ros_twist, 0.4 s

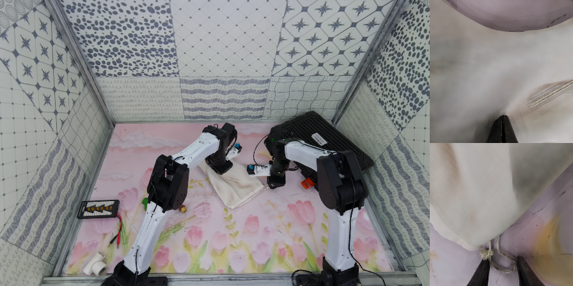R 377 -192 13, 0 1 -100, 98 -19 0, 30. L 419 29 41, 7 -6 -100, -77 -64 -2, 0. Camera -126 59 883, 64 -1 -77, -2 -100 0

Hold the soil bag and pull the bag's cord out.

right_twist: {linear: {x: -0.021, y: -0.039, z: 0.062}, angular: {x: 0.00, y: 0.00, z: -0.08}}
right_gripper: {position: 0.000}
left_twist: {linear: {x: 0.002, y: 0.006, z: -0.002}, angular: {x: 0.00, y: 0.00, z: 0.00}}
left_gripper: {position: 0.000}
